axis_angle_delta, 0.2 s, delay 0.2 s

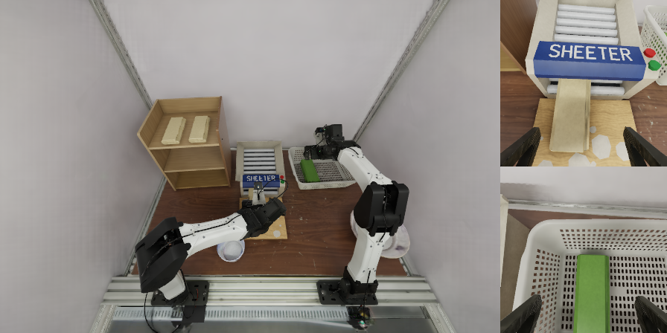R 558 -279 173, 63 6 -77, 6 -100 -2, 90. L 316 8 131, 81 -2 -59, 1 -100 5, 89. Camera -42 39 795, 64 1 -77, 0 -100 -1

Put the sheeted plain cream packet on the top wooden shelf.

right position: -1.8 -1.0 -3.1; rotation: -0.27 0.95 -0.12 5.8; gripper: 9.0
left position: -1.0 1.1 -3.3; rotation: 0.66 -0.16 0.74 5.0; gripper: 9.0
